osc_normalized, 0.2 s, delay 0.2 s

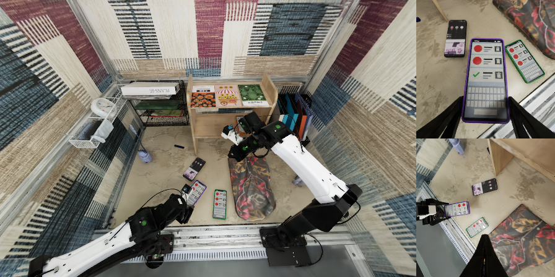R 301 -74 268, 17 49 -85, 67 -69 -27, 0. L 146 142 103, 49 -36 -79, -60 -80 0, 70. Camera -24 37 799, 63 -2 -78, -5 -100 -1

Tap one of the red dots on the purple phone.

[-0.021, 0.050, -0.009, 0.009, 0.036, 0.066, 1.00, 0.054, -0.086, 0.099, -0.008, -0.007, -0.083, -0.23]
